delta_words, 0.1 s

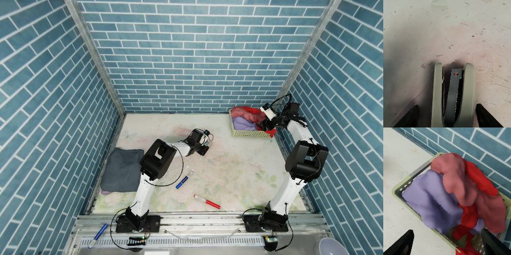R 447 711 653, -36 65 67, 79 -18 59, 82. L 92 878 570, 46 72 51, 74 0 -68, 71. Camera 895, 1 77 64, 100 -2 0

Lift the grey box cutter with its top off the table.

R left 4 up 26 away 16 tipaway 9 ccw 3 tipright 1 open 1 L away 1 tipaway 0 close 39
